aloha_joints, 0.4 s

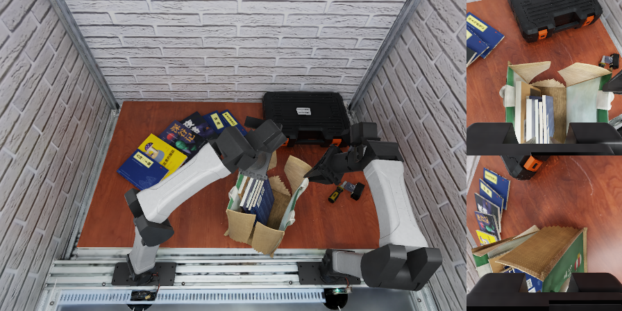R joints -5 76 77 -71 -29 36, 244 -220 232, 34 45 -83, -48 -67 -56, 12. L joints -60 113 133 -80 -13 -35, 227 -56 278, 45 -31 -84, -40 -91 12, 18. Camera -118 25 928, 54 -1 -84, -1 -100 1
[-1.041, 1.975, 2.326, -1.391, -0.230, -0.603, 0.24, -0.083, 1.318, 1.339, -1.247, -0.504, 0.626, 0.16]

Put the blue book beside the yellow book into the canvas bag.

[-0.904, 1.711, 2.039, -1.452, -0.521, -0.291, 0.25, -0.083, 1.318, 1.339, -1.247, -0.504, 0.626, 0.00]
